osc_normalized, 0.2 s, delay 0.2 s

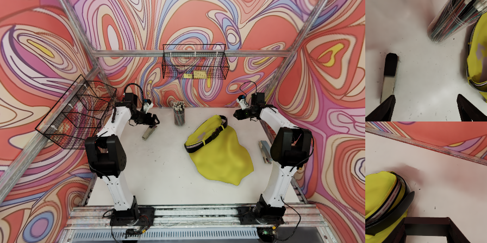R 551 -315 133, 60 19 -78, 30 -95 0, 49. L 464 249 167, 35 -45 -82, -36 -87 32, 84. Camera -55 64 795, 64 0 -77, -1 -100 0

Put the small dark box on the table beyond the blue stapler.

[-0.057, -0.118, -0.022, -0.034, 0.084, -0.038, 0.15, 0.010, 0.034, -0.036, 0.061, 0.012, -0.018, -0.82]
